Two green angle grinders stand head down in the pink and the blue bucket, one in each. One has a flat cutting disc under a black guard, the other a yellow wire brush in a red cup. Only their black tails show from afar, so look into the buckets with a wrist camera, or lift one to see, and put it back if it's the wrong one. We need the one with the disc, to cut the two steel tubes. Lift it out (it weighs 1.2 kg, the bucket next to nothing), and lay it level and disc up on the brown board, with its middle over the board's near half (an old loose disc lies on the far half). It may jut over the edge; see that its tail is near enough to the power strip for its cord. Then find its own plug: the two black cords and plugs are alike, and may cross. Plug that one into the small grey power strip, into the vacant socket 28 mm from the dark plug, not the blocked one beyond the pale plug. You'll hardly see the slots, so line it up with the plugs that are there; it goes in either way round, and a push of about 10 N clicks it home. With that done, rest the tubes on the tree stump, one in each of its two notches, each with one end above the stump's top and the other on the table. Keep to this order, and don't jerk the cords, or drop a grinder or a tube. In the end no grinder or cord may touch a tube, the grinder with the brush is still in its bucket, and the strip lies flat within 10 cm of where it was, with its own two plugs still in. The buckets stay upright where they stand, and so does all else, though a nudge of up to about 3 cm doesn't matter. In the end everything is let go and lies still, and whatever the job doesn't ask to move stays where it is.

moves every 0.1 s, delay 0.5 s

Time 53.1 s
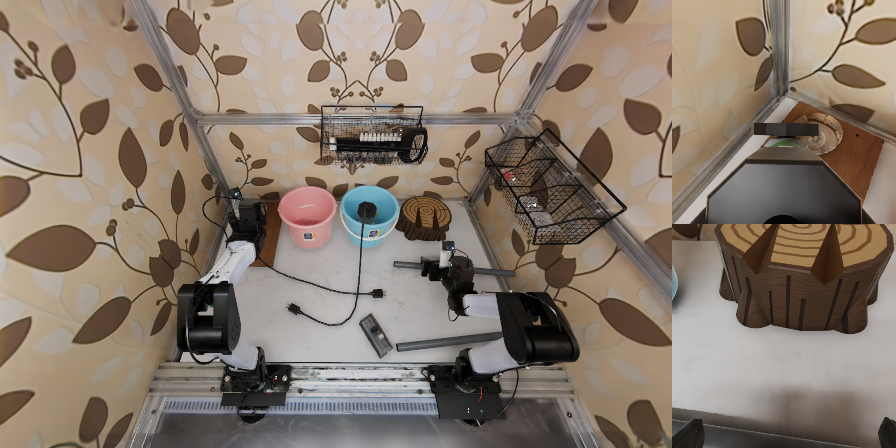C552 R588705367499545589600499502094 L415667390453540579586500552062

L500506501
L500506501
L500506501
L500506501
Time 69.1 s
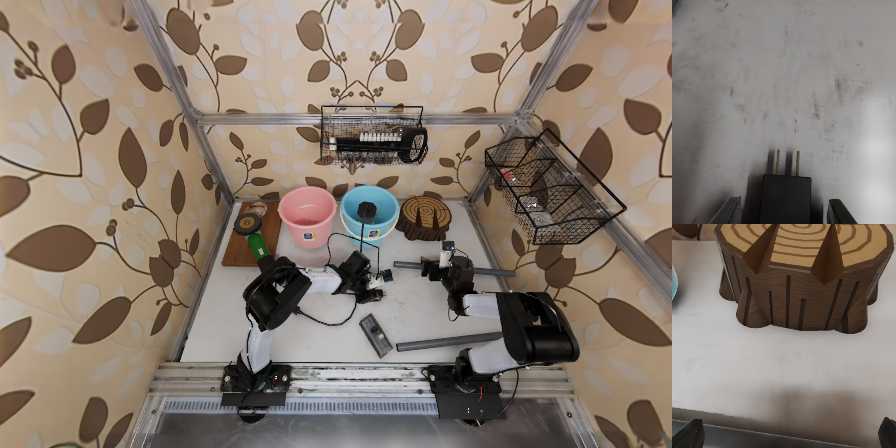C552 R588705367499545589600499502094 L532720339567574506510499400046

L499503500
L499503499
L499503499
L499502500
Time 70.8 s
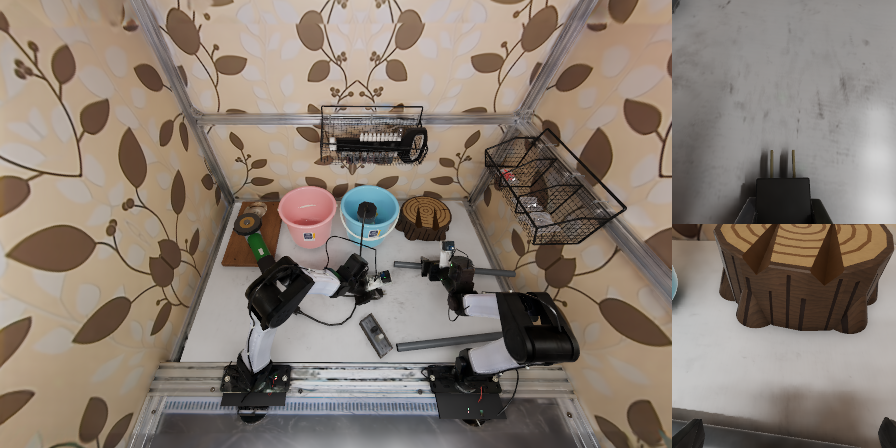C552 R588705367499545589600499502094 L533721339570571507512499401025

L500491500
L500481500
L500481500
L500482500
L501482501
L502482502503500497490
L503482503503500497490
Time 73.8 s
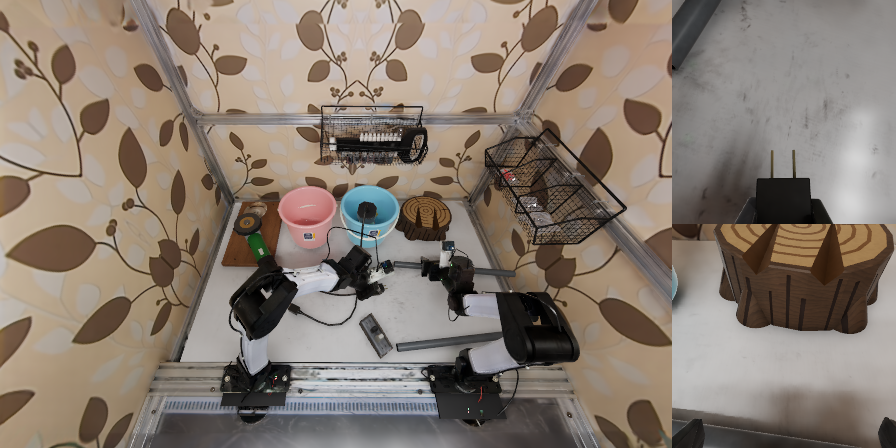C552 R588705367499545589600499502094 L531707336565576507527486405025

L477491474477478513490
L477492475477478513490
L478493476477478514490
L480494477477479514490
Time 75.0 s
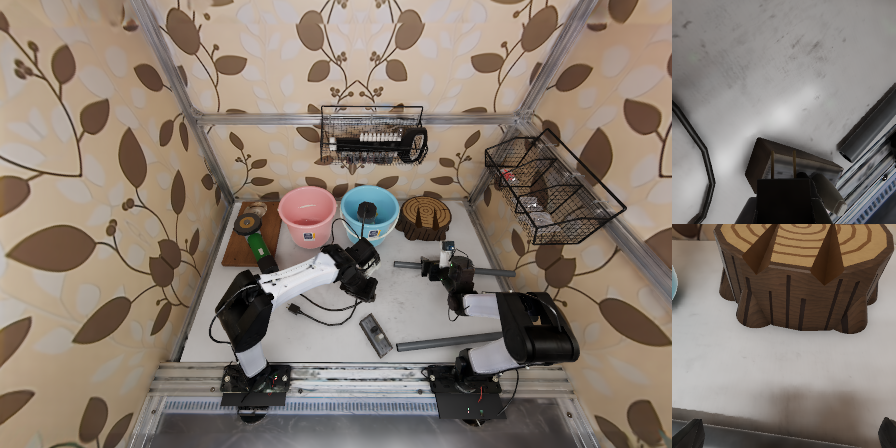C552 R588705367499545589600499502094 L521693322543590492578459453025

L491513482473479514490
L492514484473479514490
L492515485473479515490
L493515486473479515490
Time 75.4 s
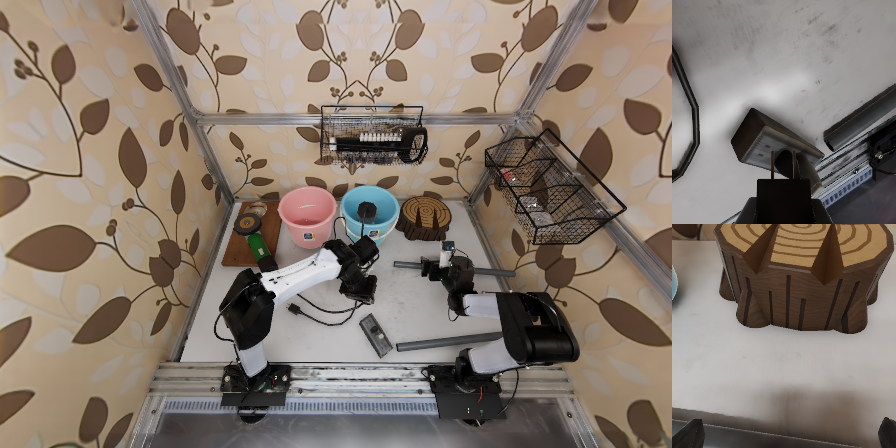C552 R588705367499545589600499502094 L520692318538591482588458476025

L493515485473479515490
L492514485473478515490
L493514485472478515490
L493513485472478515490
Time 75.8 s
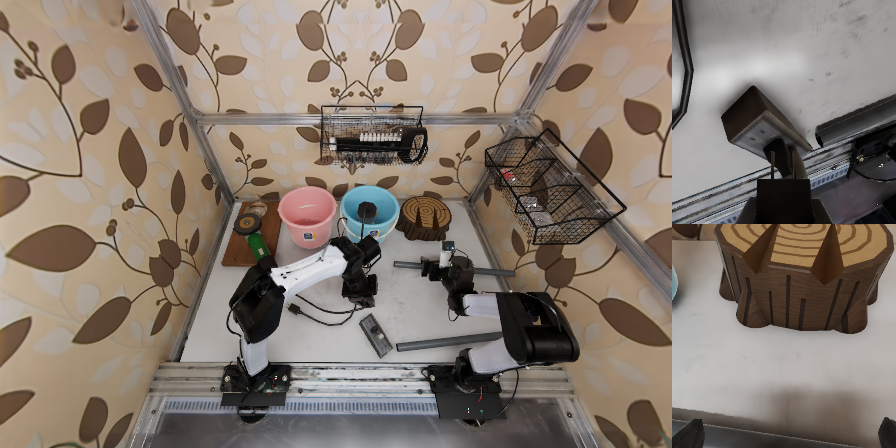C552 R588705367499545589600499502094 L521694317536589472593463500025

L494513485472479515490
L494514484477484513490
L495513483481488510490
L495513482485492509490
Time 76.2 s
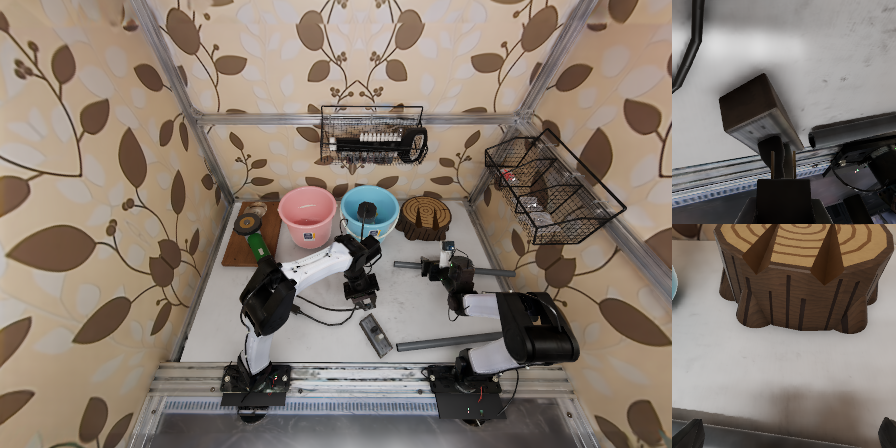C552 R588705367499545589600499502094 L522696316535586462593473524025

L495514482487494508490
L493518482488496508490
L493520481488496508490
L493519481489497508490
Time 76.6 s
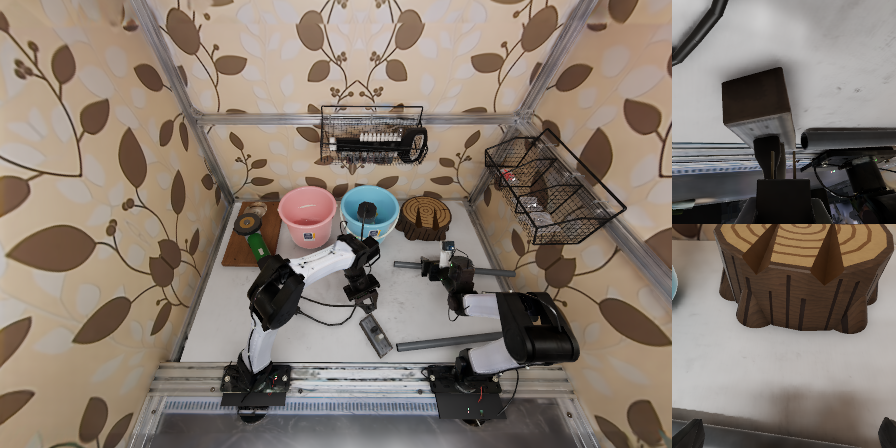C552 R588705367499545589600499502094 L523699315535582455590484541025

L492516482489498508490
L491514484490498508490
L490514485490498508490
L490513485490499508490
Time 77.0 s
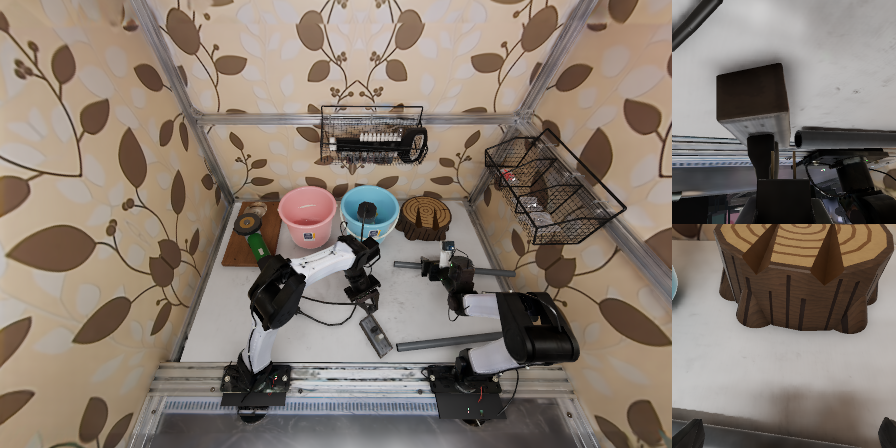C552 R588705367499545589600499502094 L524699315537581454588485545025

L489513485490499508490
L490512486491499507490
L491507489493499506490
L495501493496500503490
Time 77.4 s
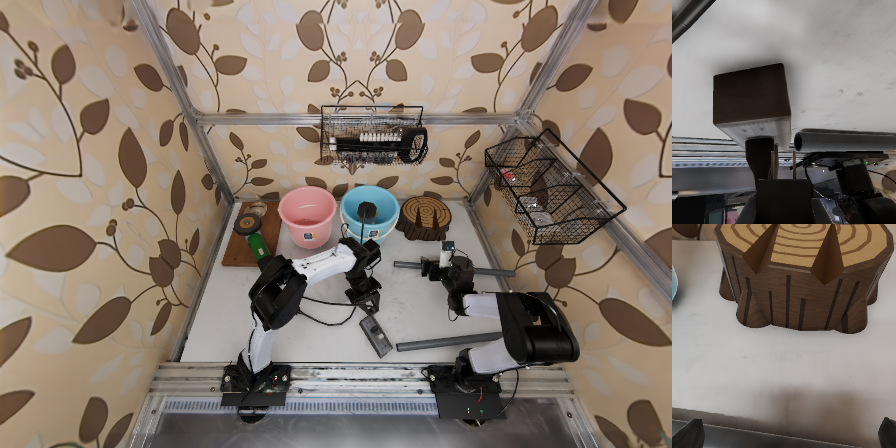C552 R588705367499545589600499502094 L525700314538580454587486546025

L498499497
hold
hold
hold
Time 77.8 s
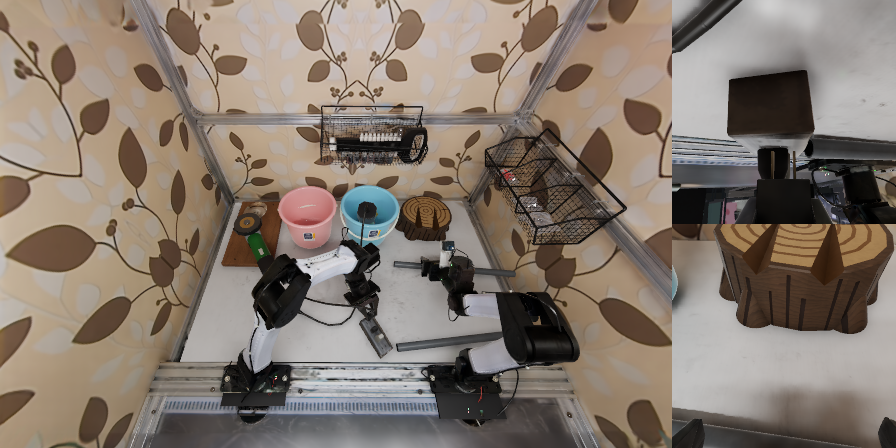C552 R588705367499545589600499502094 L522704311534579449588494548025

hold
L502500501
L502500500501499499490
L503501499
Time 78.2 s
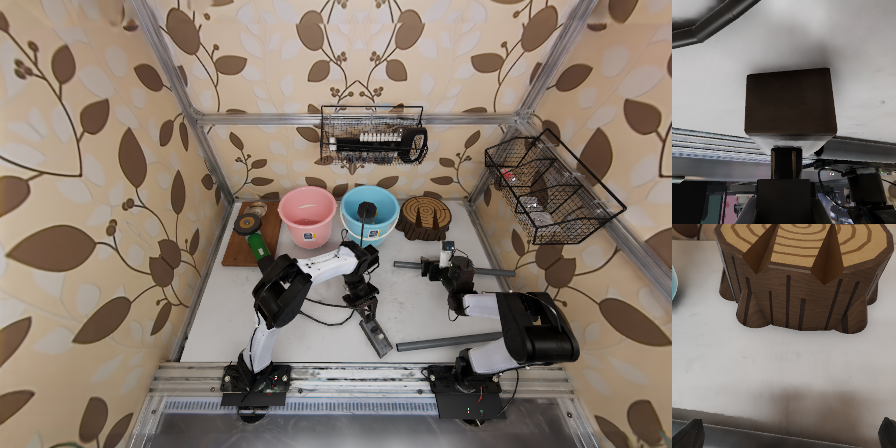C552 R588705367499545589600499502094 L522704310533578447588496548025

L504502498501498499490
L504501499501498499490
L503500500501498498490
L503498502502498498490
L502498502
L501497502
L501497502
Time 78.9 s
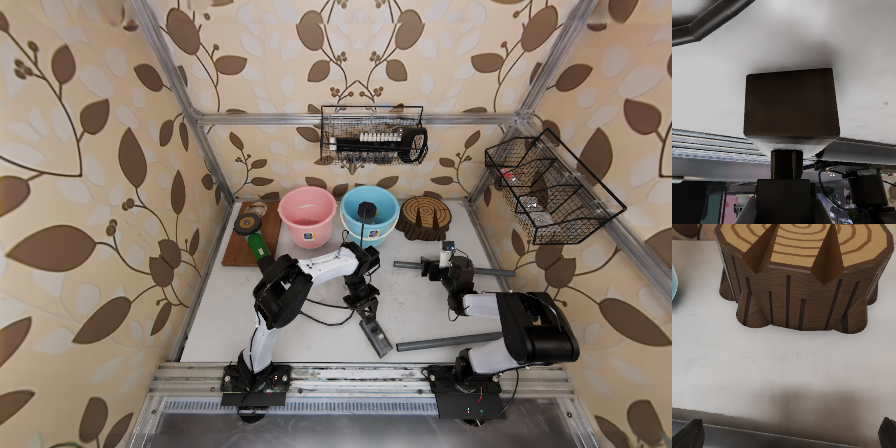C552 R588705367499545589600499502094 L522705309532578447587497549025

L501496501
L501495501
L501495501
L501496501
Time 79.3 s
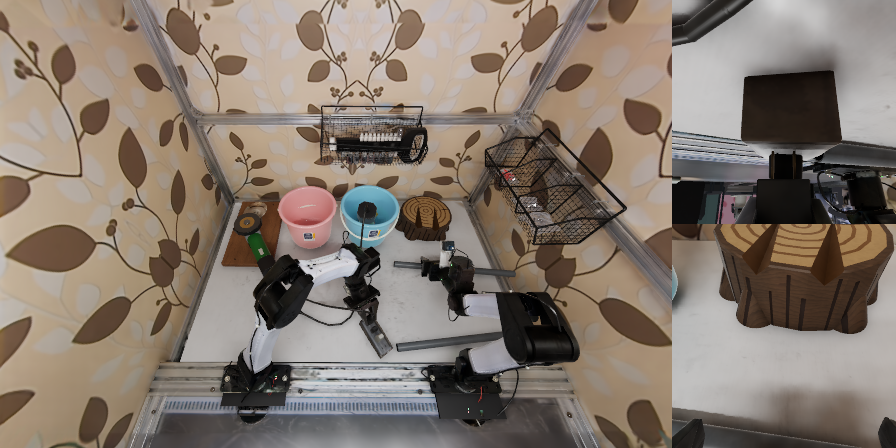C552 R588705367499545589600499502094 L523705309533578447587497549025

L500498501
hold
hold
hold
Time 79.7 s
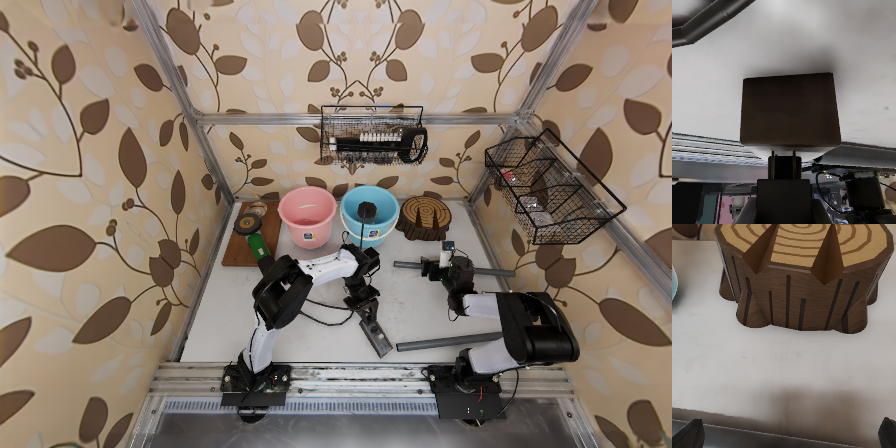C552 R588705367499545589600499502094 L523705309534578448586496550025

hold
L498502499
L499502499
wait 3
L500501501
L500502501
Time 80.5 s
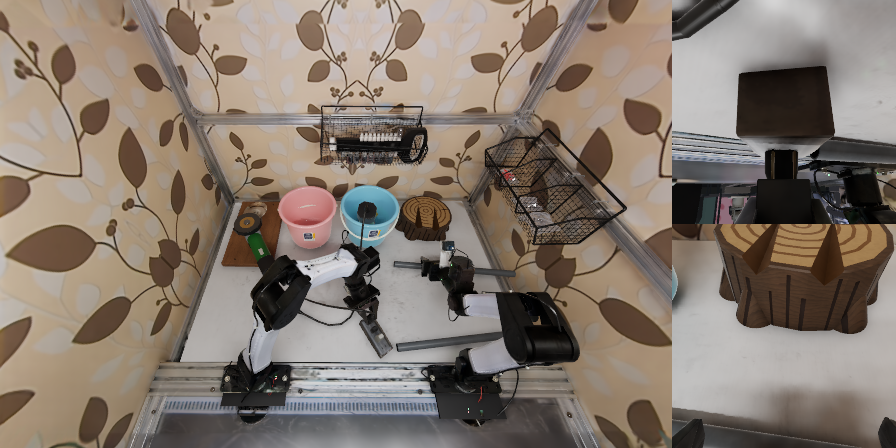C552 R588705367499545589600499502094 L523705309534578448586495550025

L500502501
hold
hold
hold
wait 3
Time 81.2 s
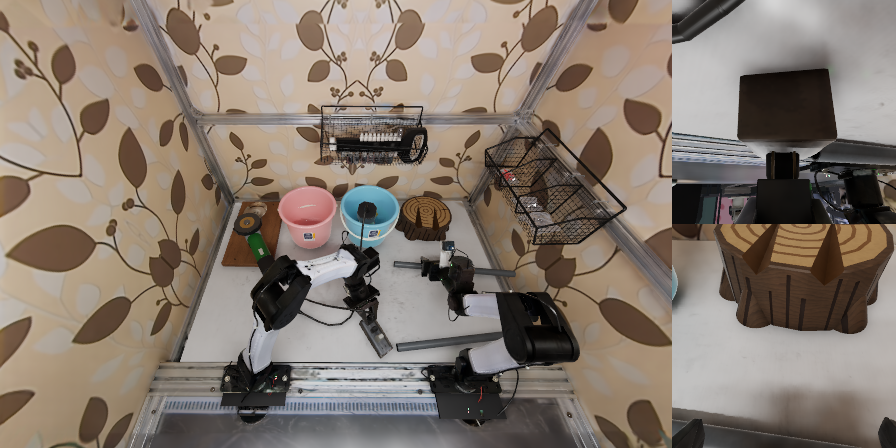C552 R588705367499545589600499502094 L523705309535578449586495550025

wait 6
L499502500
L499502500
hold
hold
hold
L500501501
L500502501
L500502500
L500502500
L500502500
hold
hold
hold
hold
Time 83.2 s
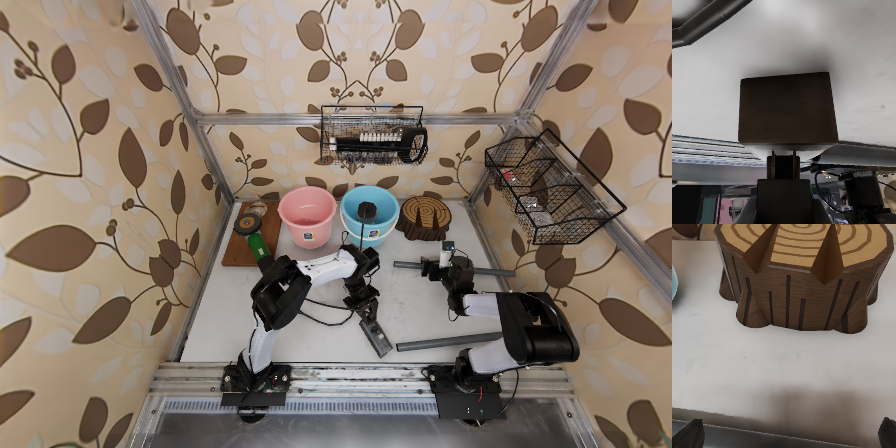C552 R588705367499545589600499502094 L523705309535579449586495550025

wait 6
L500502500
L500503500
L500502500
hold
hold
hold
L500502500
L500504500
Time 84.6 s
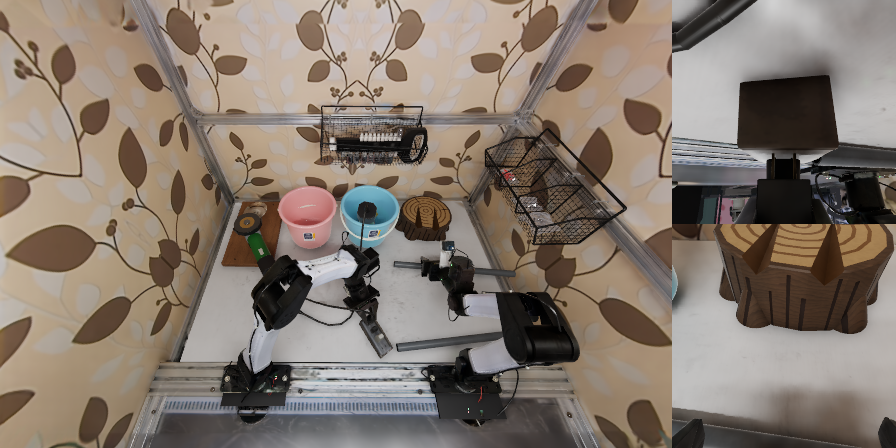C552 R588705367499545589600499502094 L523706309534579449587495550025

L498511501500500501490
L496517502501501503490
L494526503503501505490
L491533505504502508490
L489534505505502509490
L486541506506502512490
L485539505506502512490
L483541505506502513490
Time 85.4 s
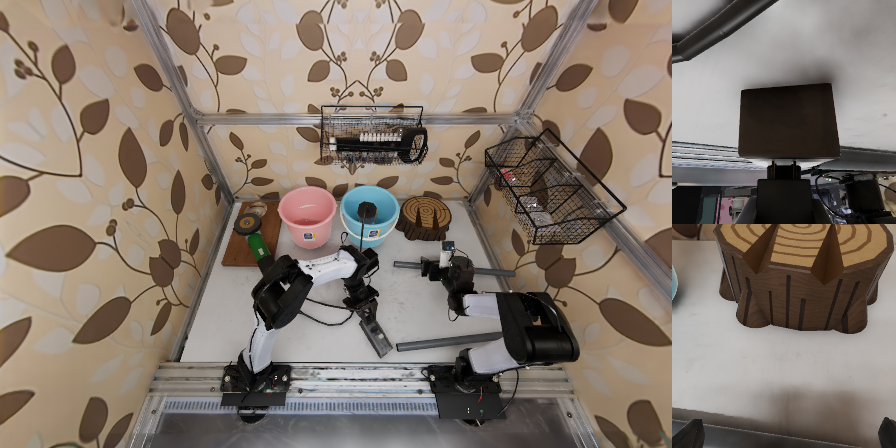C552 R588705367499545589600499502094 L522708310534578448586495550025

L484541505506502513490
L484541505506502513490
L489528503504501509490
L495515501502500505490
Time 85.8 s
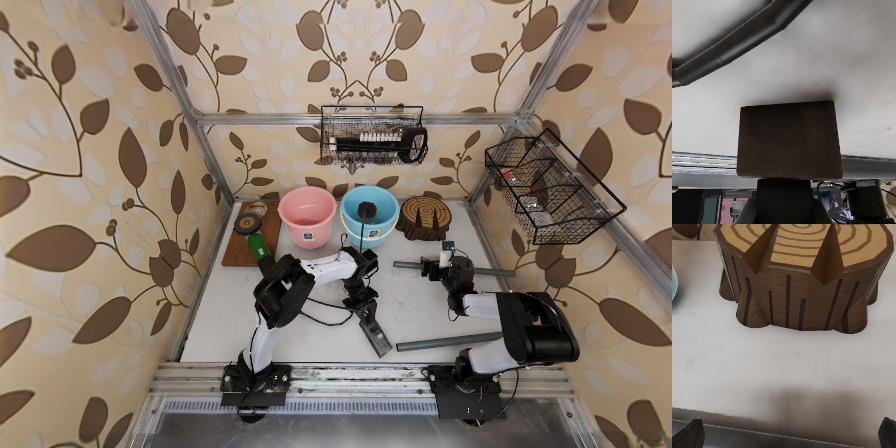C552 R588705367499545589600499502094 L522709310534578448587495550026

L498507500500500503490
L501500499499499500490
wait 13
R502499500498504502500 L500501500500500500514
R504498499496508505500 L500500500500500500505
R507496499493513508492 L500500500500500500520
R508492501491518511492 L500498500500500500512
R509492500489521513490 L496492505499500500509
R510497497487522514494 L492487510
R512502493485523514492 L486479520503501503500
R511504491484523513495 L482471530507501506500
R508503491488518510500 L484474525507502506500
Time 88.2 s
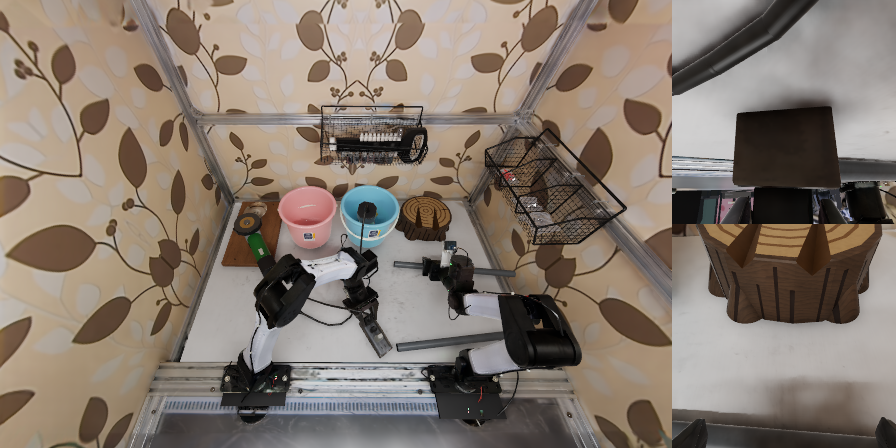C552 R589704367504549587600504493087 L523710310535578449586494550045

R508503491488518510495 L481478520510502510500
R509503490487519511495 L478482517512502515500
R510501493486522512493 L477480521517502518500
R510501493486523513500 L478476525520502518500
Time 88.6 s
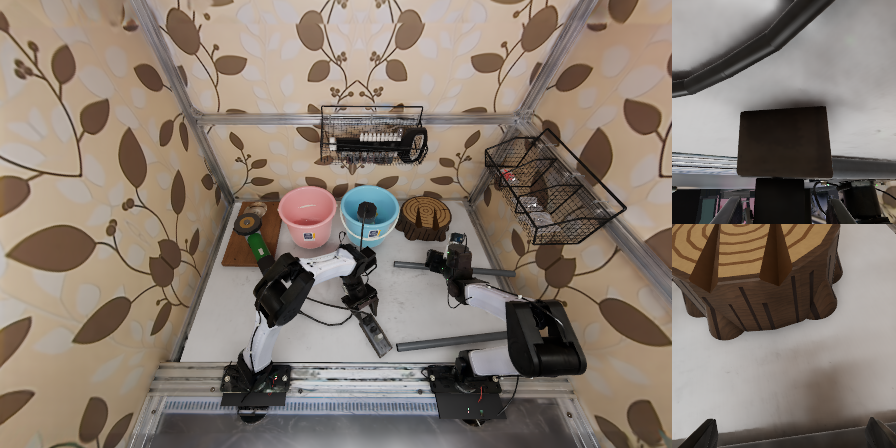C552 R592702368514559579595515472077 L521707315534580451586494551046

R511508490484524513495 L481481518515501514500
R512511486482524513500 L485486508508501510500
R512511486482524513500 L488489502504500506500
R513510486483525513500 L492488500502500503500
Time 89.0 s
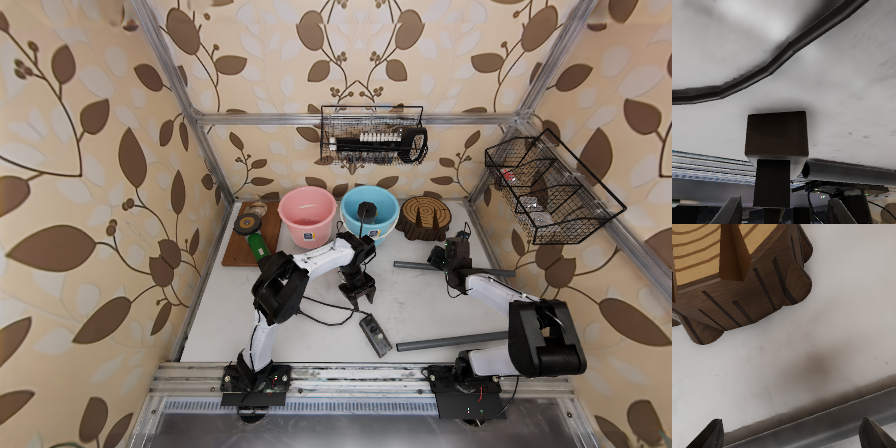C552 R594700367519568571587522455070 L517702322526589461587496550046

R512511485483524513495 L495488500
R511512485483524513495 L496488500
R509513485483523514500 L497488500
R508513485483523514500 L499490500
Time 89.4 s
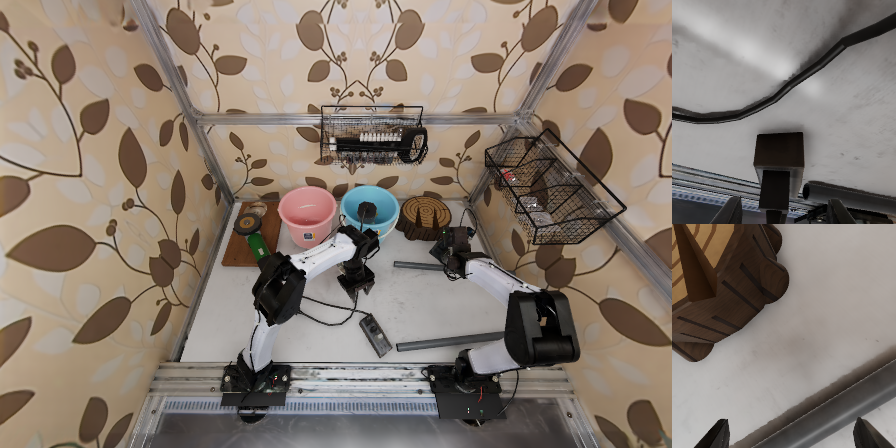C552 R595700368522579558572527436066 L514700327516594471587500549046

R507513484482523515500 L499492500
R506513484482523515500 L500494500
R506513483482523515500 L501496501
R505513482482523515500 L501498501
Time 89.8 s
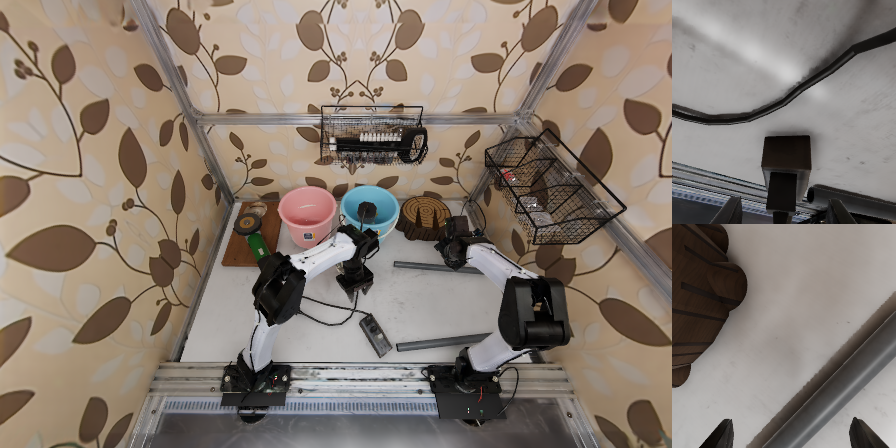C552 R599702367523588542552526418061 L513700327514595471587502549046

R504513482483521514500
R502512483483520513500
R500510483485516511500
R500508484485516511500
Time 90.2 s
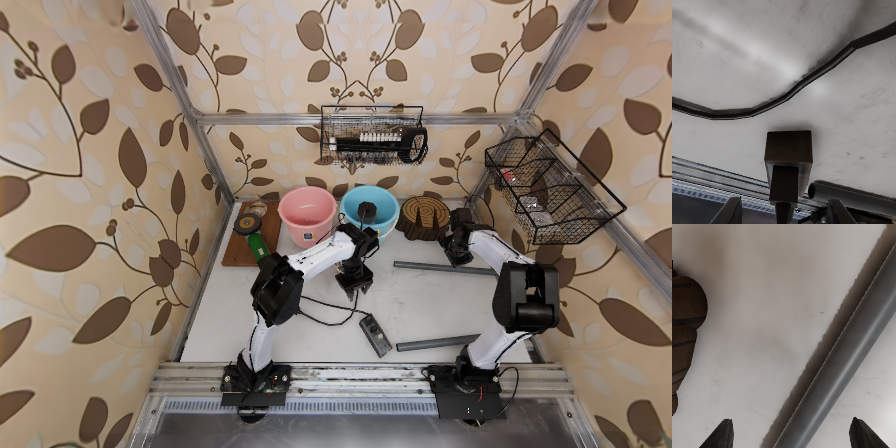C552 R602704367518595527529521407061 L513698326515595472587501549046

R501508484485517511500
R502507485486515510500
R500506485488511507500
R497504483490506505500
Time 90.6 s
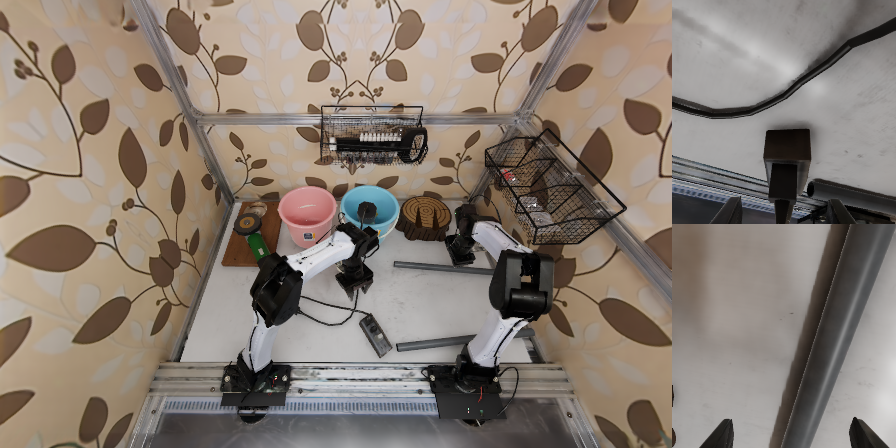C552 R604707366510599513508513401061 L513697327515595472587501549046

R496502485492503503500
R497502487493502502500
R497502489494501501500
R498502489494501501500
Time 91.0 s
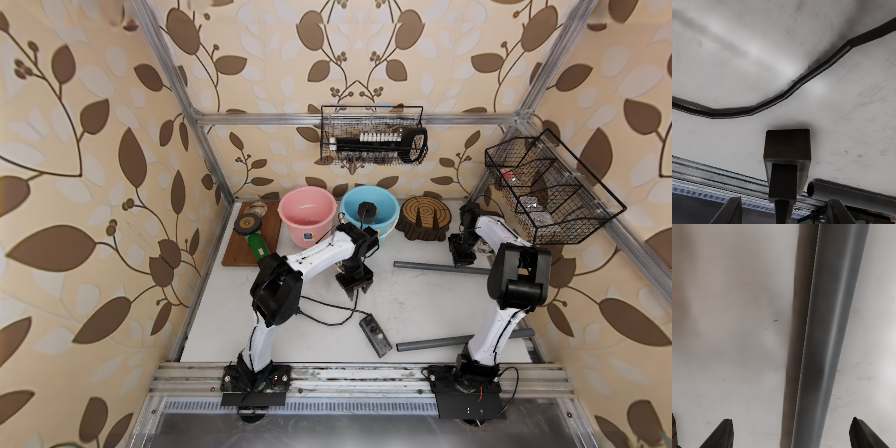C552 R606708366502600506494506400061 L513697327515595472587501549046

R498502490494501501500
R499502493496501501500
R499501496
R500500498
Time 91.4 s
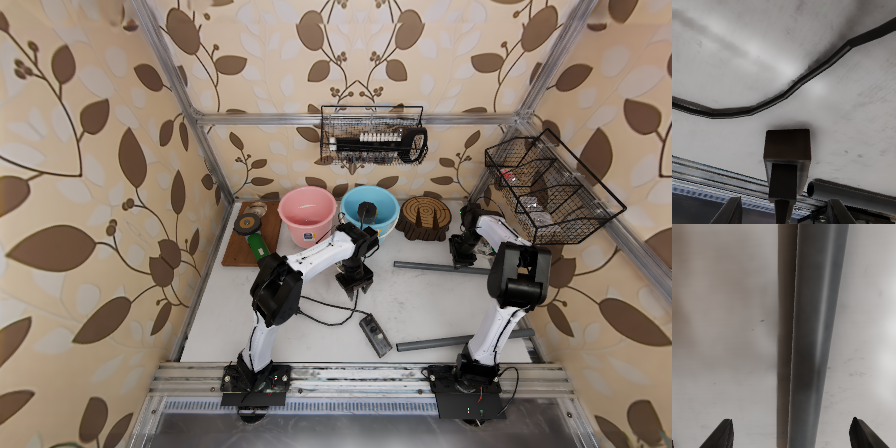C552 R605709365501600504492504400061 L513697327515595472587501549046

hold
hold
hold
hold
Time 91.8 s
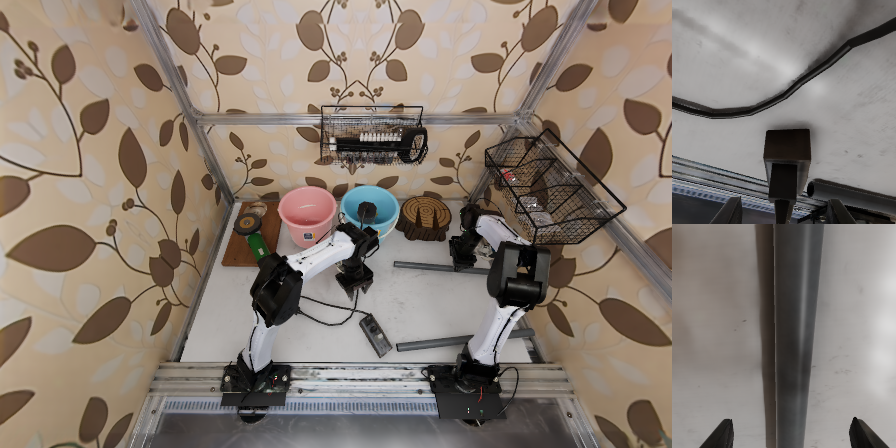C552 R605709363500600499491499400061 L513697327515595472587501549046

R500510501
R500518501
R500520501
R500523499
R500521500
R500519500
R500517500
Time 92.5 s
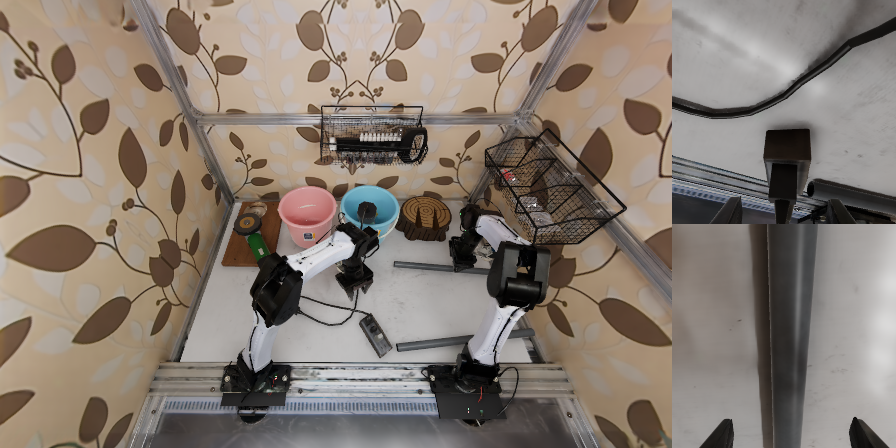C552 R605710363500600500491500400061 L513697327515595472587501549046

R500516500
R500515500
R500513499
R500512498500501500494
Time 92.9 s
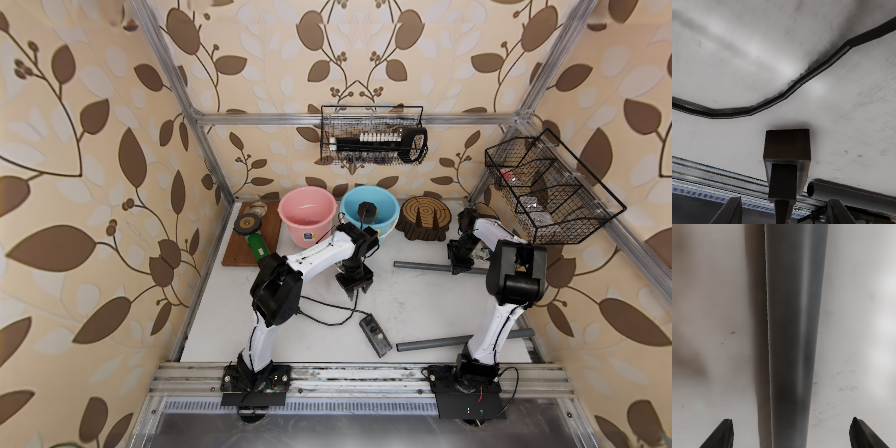C552 R605715363500600499491499400061 L513697327515595472587501549046

R500512498500501500494
R500511497
R500510497
R500508497499500500460
